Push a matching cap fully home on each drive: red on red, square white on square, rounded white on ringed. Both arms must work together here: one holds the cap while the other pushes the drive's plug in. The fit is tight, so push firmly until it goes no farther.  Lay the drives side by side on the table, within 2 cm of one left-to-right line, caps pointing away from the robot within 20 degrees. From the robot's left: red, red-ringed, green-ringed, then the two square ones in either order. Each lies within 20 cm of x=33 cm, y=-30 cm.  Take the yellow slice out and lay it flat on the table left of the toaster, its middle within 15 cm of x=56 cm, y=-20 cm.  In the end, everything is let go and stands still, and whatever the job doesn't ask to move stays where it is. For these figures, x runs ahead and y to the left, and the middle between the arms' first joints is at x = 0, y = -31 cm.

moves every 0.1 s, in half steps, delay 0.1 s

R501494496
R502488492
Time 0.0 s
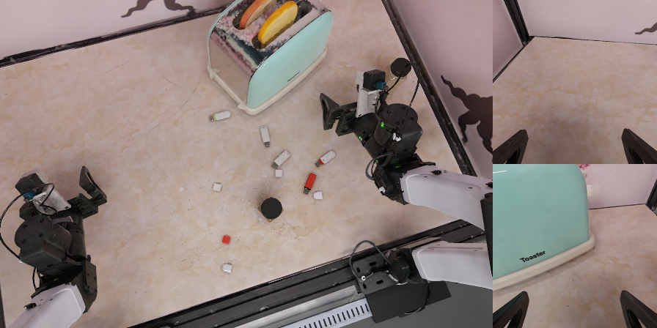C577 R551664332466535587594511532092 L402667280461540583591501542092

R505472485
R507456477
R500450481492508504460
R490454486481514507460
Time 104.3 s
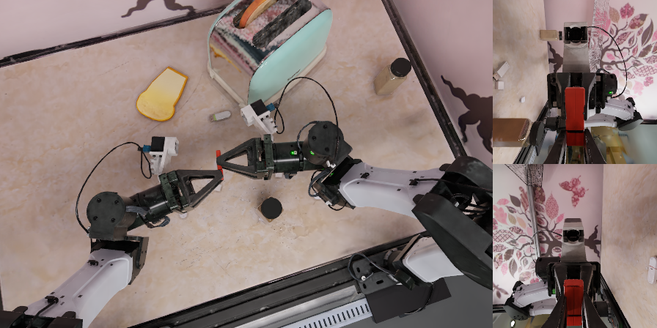C577 R485643284400501493501600498016 L488643278592501540501400499016

R538536212492374491490 L333454672508386494490
R544536212492368491490 L336454675506390494490
R551536212490364491490 L339454678508394494490
R542530241488380492490 L362458660508404494490
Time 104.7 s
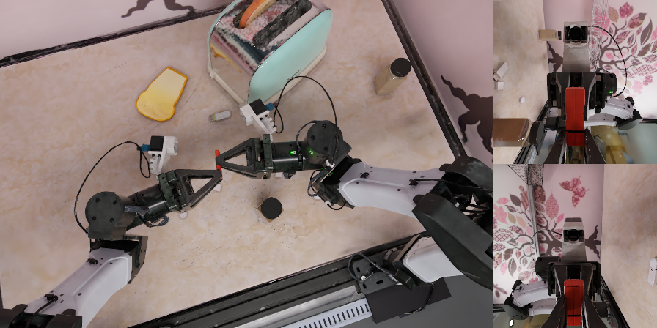C577 R485643284400501493501600500016 L487643278592501540501400499016

R531524269485396493490 L382462641508414494490
R518518330489422496490 L420472607506434495490
R508510389492448498490 L456482572503456497490
R506506428494464498490 L474488549501468498490
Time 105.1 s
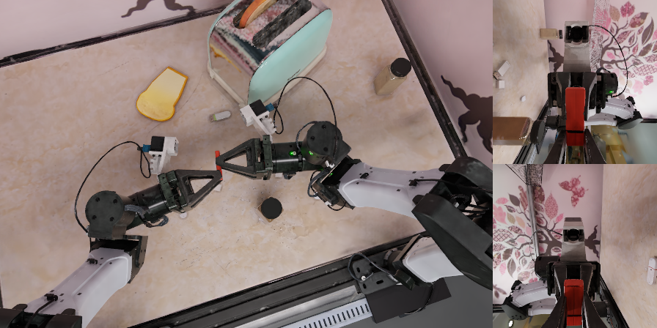C577 R485644283400501493502600499016 L488643278592501539501400500016

R505506464494480498490 L492494525499482497490
R505504472494484498490 L496496520498484499490
R504502480496488499490 L498498514498488499490
R500502479496488499490 L496498513498490499490
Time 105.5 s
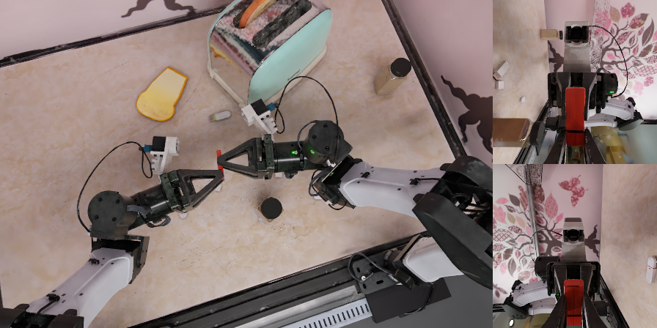C577 R486644284400502493502600499016 L488643278592501540501400500016

R499502477496488501490 L494496513498490499490
R499502477496488501490 L492496512498490499490
R497500476496488501490 L492496512498490499490
R497500476496488501490 L492496512498490499490
R497502476496488501490 L492496512498490499490
R497500476496488501490 L492496512498490499490
R497500476496488501490 L492496512498490499490
R497500476496488501490 L492496512500490500490
R497500476496488501490 L492496512500490500490
R497500476497488501490 L492496512500490500490
R497500476497488501490 L492496512500490500490
R497500476497488501490 L492496512500490500490
R497500489498494499490 L496498505500496500490
R497500501500500500490 L500502500500500500490
L500500500500500500519
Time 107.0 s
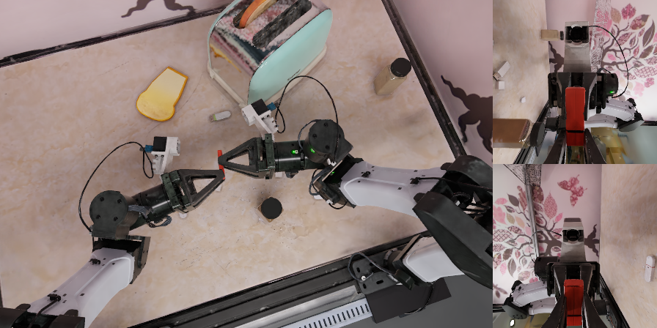C577 R486644284400502492502600498016 L489644278592502540502400501016

L500500500500500500519
L500500500500500500515
R501496532502516501490 L505504483498510499500
R501496544502522501490 L510504476498514499500
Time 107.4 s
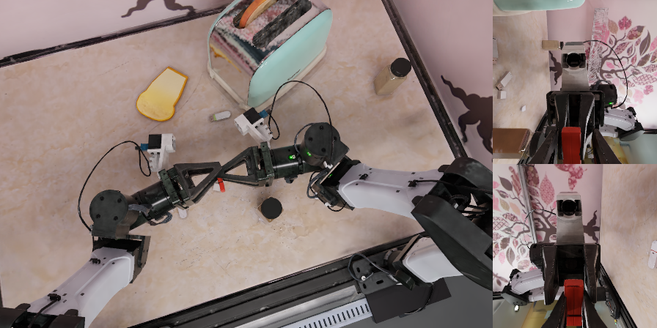C577 R485645278402503481503600498016 L487643281588502547502400500033

R499496542502522501490 L510504476498516499500
R500496540502522501490 L494502471498514499500
R499496535502520501490 L481502467498514499500
R502498528506514500490 L451502462499508502500
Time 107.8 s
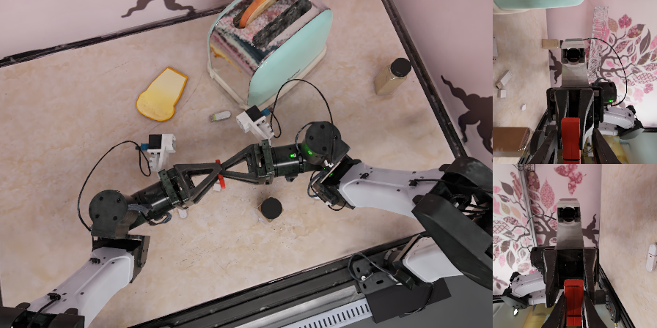C577 R485645280401503485503600498016 L487643281589501545502400500033

R506500521513510500490 L432500456499506502500
R484510516540504492490 L426486489505496510505
R460518513565502487490 L430474524512490516505
R436526505589494478490 L435468568514482528500
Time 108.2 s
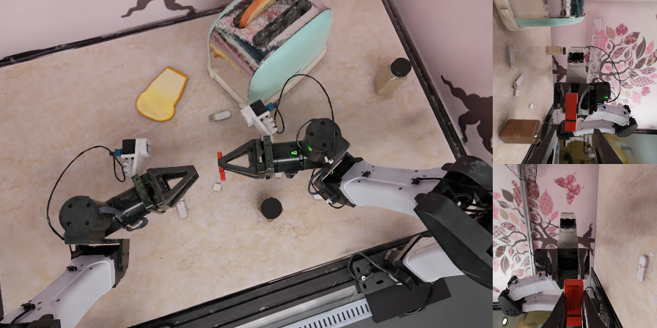C577 R485646284401506492506600507016 L474643281586503550504400499037

R426540496603490472490 L433468599514474536500
R426558489610482463490 L427472611509468545500
R430572489612478458490 L421478611505464552500
R437586488611468453490 L417486604499466558500
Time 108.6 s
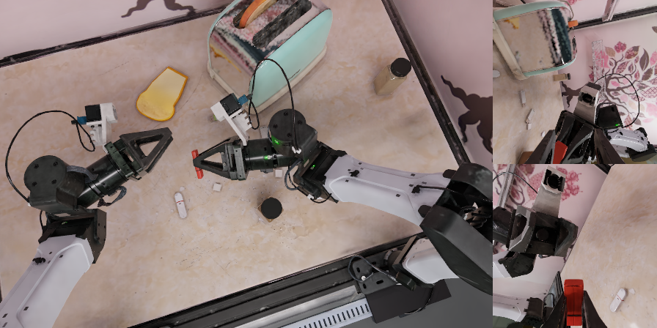C577 R473646284402519493512583555016 L463634298577509563522403488038

R442596484610462449490 L413494596493468561500
R451598476607452446490 L424514577485474556500
R459596470607446446490 L432534556478480552500
R465590466603436446490 L453544529475488538500
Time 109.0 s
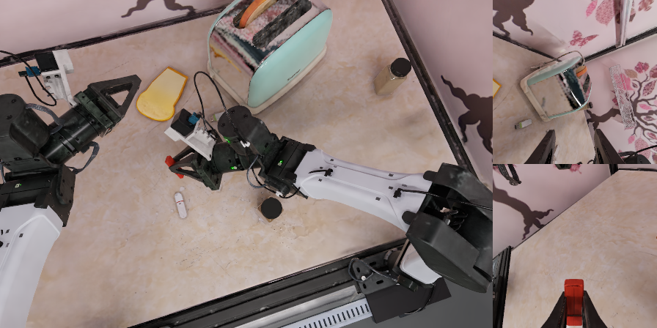C577 R461653283409541493510538592016 L450625316559524577550414488038

R472588464601428446490 L467540511478494529500
R477586461595420444490 L484534497483498515500
R484582457591416443490 L494528492487500508500
R491580455585410443490 L499520491491502503500
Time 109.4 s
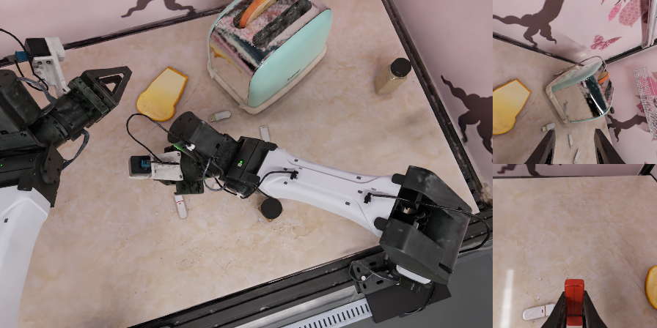C577 R452658279422563493481487597016 L445628320551537578563422496038

R496578453579406443490 L500514492492502500500
R504578455572402443490 L502508492494502500500
R510576455566400443490 L502506494494502498500
R521576452560400441490 L501504496
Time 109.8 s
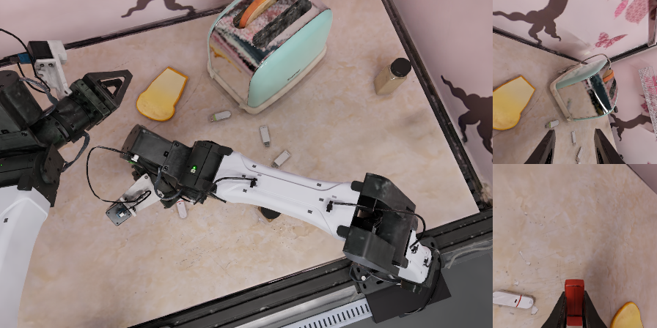C577 R445663275440580494438458566016 L444630319550540577564423498038

R530576451554400441490
R543580449546400439490
R554582448541400437490 L503500497
R565592453529412440490 L504498499
